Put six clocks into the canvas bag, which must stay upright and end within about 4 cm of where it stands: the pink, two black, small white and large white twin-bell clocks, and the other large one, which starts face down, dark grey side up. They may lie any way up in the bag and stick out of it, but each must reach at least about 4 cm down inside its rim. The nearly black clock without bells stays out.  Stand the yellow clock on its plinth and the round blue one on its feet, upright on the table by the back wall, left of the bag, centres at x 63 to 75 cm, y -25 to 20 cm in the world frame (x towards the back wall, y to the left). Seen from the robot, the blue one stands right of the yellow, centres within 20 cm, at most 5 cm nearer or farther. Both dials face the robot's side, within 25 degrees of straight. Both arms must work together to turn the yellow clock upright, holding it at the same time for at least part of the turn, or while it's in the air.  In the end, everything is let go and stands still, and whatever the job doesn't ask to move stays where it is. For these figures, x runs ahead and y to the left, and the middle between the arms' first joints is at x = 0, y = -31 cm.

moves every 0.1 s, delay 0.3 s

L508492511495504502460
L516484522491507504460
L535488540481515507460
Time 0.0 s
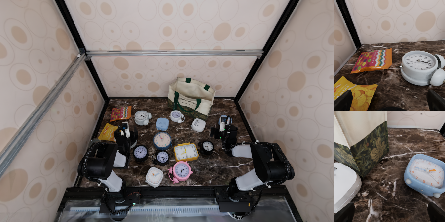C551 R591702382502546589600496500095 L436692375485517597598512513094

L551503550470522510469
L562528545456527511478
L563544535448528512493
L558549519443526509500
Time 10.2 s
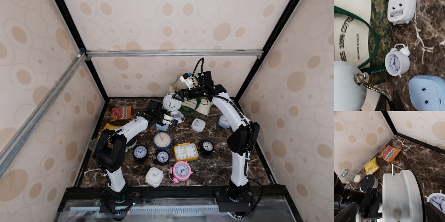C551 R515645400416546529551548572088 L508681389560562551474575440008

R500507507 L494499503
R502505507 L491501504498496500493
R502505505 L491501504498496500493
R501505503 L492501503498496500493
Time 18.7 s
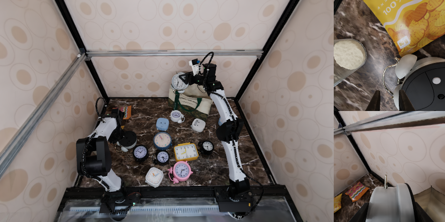C551 R525637440423519560563526573056 L420703352474597499569519569024

R545666535473521470490 L502499490496500499500
R546666535473521470490 L501499494
R546666536473521471490 L501499497
R546666535473521471490
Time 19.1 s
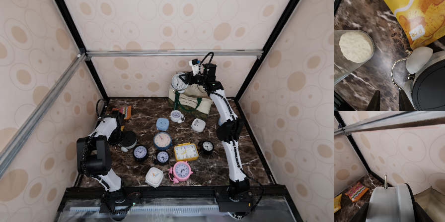C551 R525637440423519561563526573056 L420703347474596491569525568024

R546666535473521471490
R546666535472520470490
R545666535472520470490
R545669535472520470490
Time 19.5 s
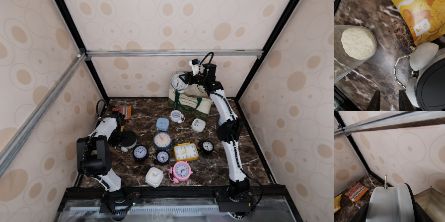C551 R525637440423518561564526573056 L420703346474596489569526567024

R545667532471520471490
R545667532471520471490 L501499502
R545667532471520471490 L501499502
R545667532471520471490 L501499502
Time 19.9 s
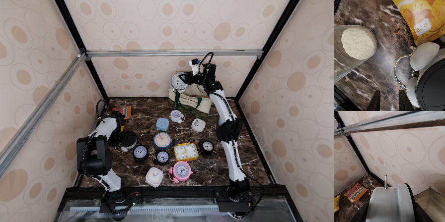C551 R525637441423518561564525573056 L420703345474596489569526567024

R539644527475517475490 L501499502
R533622521478514479490 L501499502
R527600516482511483490
R522579513485509487490
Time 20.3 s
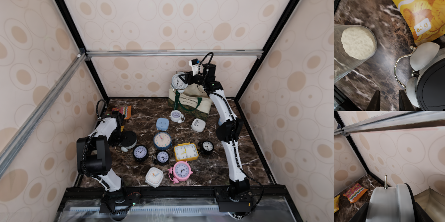C551 R525637441423518562564525573056 L420703345475596489569526567024

R517558510488506490490
R512539507491504494490
R510517505495504497490
R507495501500503500490
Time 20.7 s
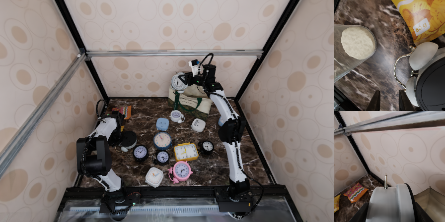C551 R525637439423517561564524573056 L420703346475596489569526567024

R512477501505504502490
R518458502512506503490
R521445502517508504490
R523432502521509505490
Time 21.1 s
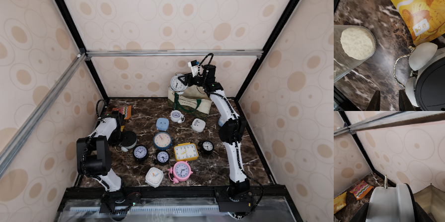C551 R523637436420519557560529575056 L420703346475596489569525568024

R523433502521509505490
R523434504522509505490
R523435504522509504490
R523435504522510504490
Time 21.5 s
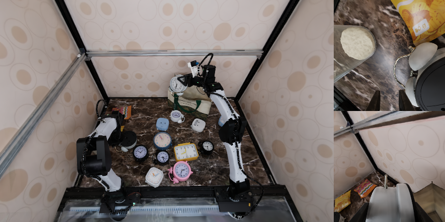C551 R523638435419519555558531575056 L420703346475596489569525568024

R523436505522510504490
R523436505522510504490
R522438505522509504490
R517446505520508503490
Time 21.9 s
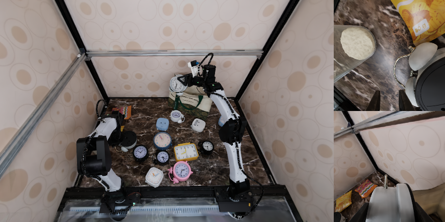C551 R522637435418519555558531575056 L420703346475596489569525568024

R514461507516506503490
R507478508511504502490
R501491507507502501490
R498496504505501501490
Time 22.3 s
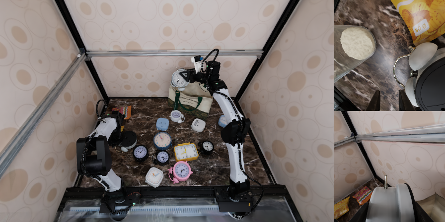C551 R526625434421511560560525576056 L420703346475596489569525568024

R498500504503500500490
R498504503
R498508503
R498509503
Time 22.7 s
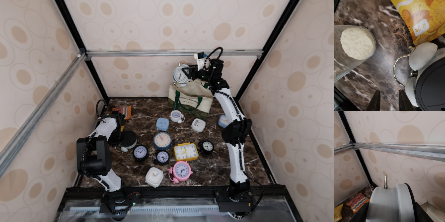C551 R528619435423505563563520575056 L420703346475596489569525568024

R498510503
R498509503
R499509503
R499509503
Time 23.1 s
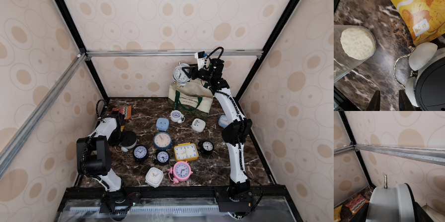C551 R528618435423503564563519575056 L420703346475596489569525568024

R499506502
R500503500
hold
hold
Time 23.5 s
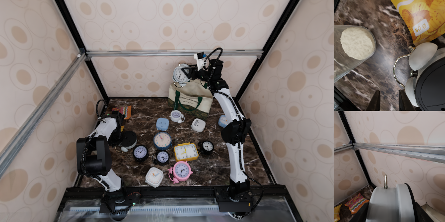C551 R528620436423504563563519575056 L420703346475596489569525568024

hold
R509513509506503494490
R518525519511506488490
R519540525513507484490
R521544528514507483490
R519545529511506484490
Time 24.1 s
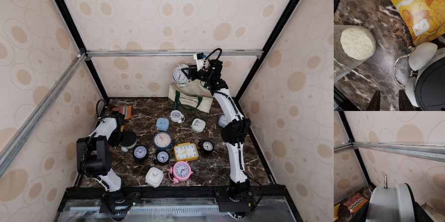C551 R528623437423505564563516576056 L420703346475596489569525568024

R516550530506505486490
R514553527499504489490
R515551524494504491490
R516544516489504492490
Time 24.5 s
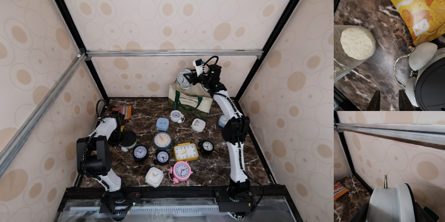C551 R534637444428511569569499572056 L420703346475596489569525568024

R516540510487504493490
R513539502485504494490
R510543498484504494490
R507546497484504494490
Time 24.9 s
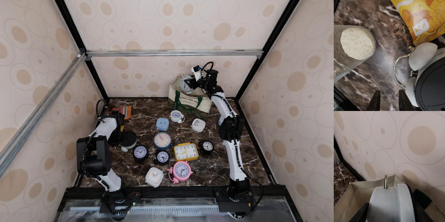C551 R538653452433523571572497569056 L420703346475596489569525568024

R506547498485503494490
R505545498487503495490
R504540498489502495490
R502533498492501496490
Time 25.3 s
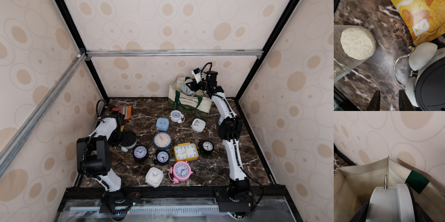C551 R542663453438535570575501566056 L420703346475596489569525568024

R499531500494501497490
R499525500495500498490
R499521499496500499490
R498518499496499499490
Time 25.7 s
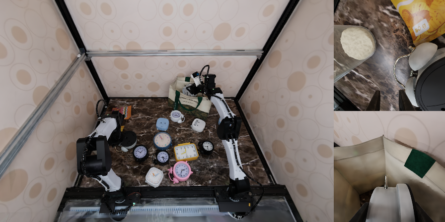C551 R543672453442543569577503564056 L420703346475596489569525568024

R498514498497499500490
R498508498
R498506498
R498503498
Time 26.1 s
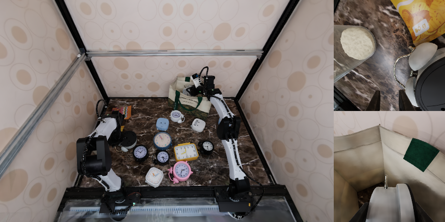C551 R544676453443546568578504563056 L420703346475596489569525568024

R498499499
R498499499
R498497499
R498498499
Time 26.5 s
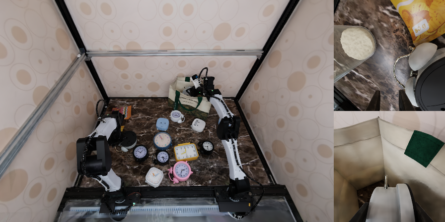C551 R544678453443547567578505563056 L420703346475596490569525568024

R498497499
R498496499
R498494500
R499494500
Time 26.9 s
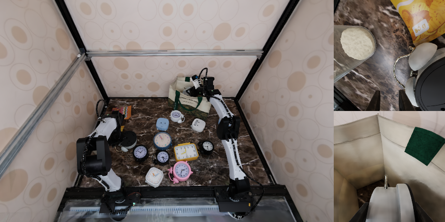C551 R544679453443548567578505563056 L420703346475596490569525568024

R499494500
R499494500
R499495500
R500495500
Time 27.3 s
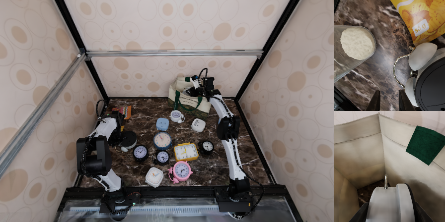C551 R544679452442548566577505563056 L420703346475596490569525568024

R500495500
R500495500
R499495500
R500495500
R500495500
R500496500
R500498500
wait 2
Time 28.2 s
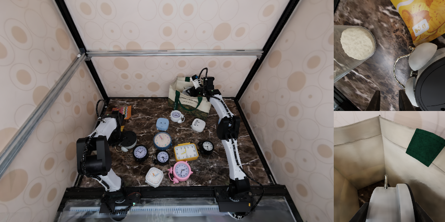C551 R544679453442547567577505563056 L420703346475596490569525568024

hold
R500500499500500500522 L500500499504501504500
R500500499500500500522 L499500498509501508500
R500500499500500500520 L498501497512500512500
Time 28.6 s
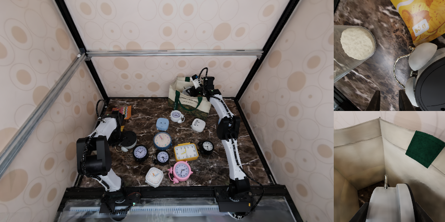C551 R543678453442547567577505563056 L420703346475596490569525568024

R501508498497501499500 L498502496514500514500
R501519497494501498500 L497513500510499511500
R501525497493501498500 L496524501506498507500
R501524497493501498500 L493532503503498504500
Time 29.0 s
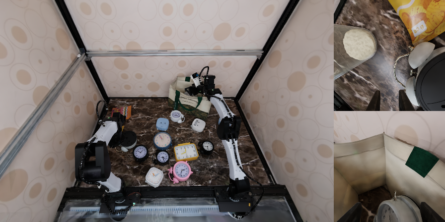C551 R543672453441542569577502564076 L421702345469595498569524568024

R501523497493501498500 L491536503502499503500
R501517499495501498500 L489534502
R501513500497501499500 L488529502
R501510501 L488523502
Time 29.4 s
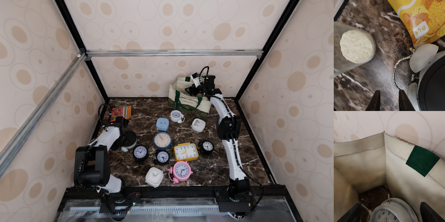C551 R543674453441543568577503564076 L421707344464593504567523570024

R501508502 L489521501
R500507502 L492517499498501502500
R500506502 L494514497497501502500
R500506502 L496511496497501502500
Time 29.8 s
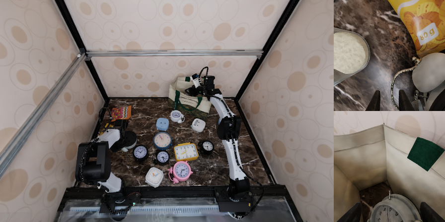C551 R543676452442546567577504564076 L418714346463593505567522571024

R500506501 L496510494497500502500
R500505502 L497509493497500502500
R500504501 L497509493497500502500
L497508493497500501500
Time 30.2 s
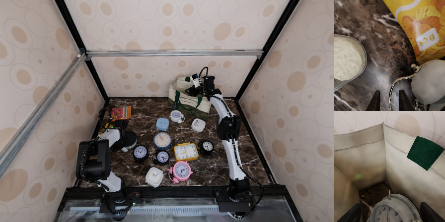C551 R543676452442546567577504563076 L418715347463593507567522571024

R500497501 L498505496
R500496501 L499502498
R500497500
R500497500
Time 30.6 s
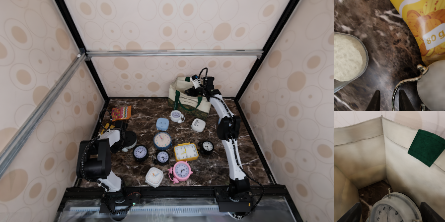C551 R543678452442547567577505563076 L417717345462592504567524571024

R500497500
R500498500
R500498500
hold
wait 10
